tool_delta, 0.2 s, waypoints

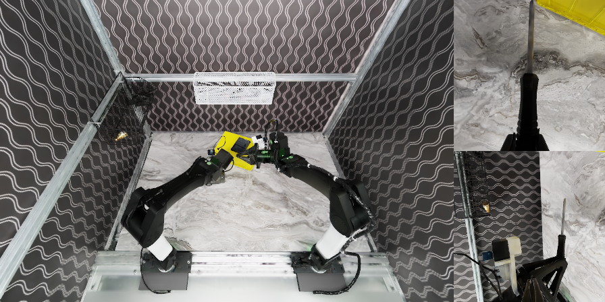R 53 664 505, -91 30 27, 30 95 -7, 0. L -70 758 452, -10 88 47, 99 5 11, 17. Camera 902, 0 78 62, 100 0 0

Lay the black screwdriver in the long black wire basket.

R512459613505490501500 L530452469477512530493
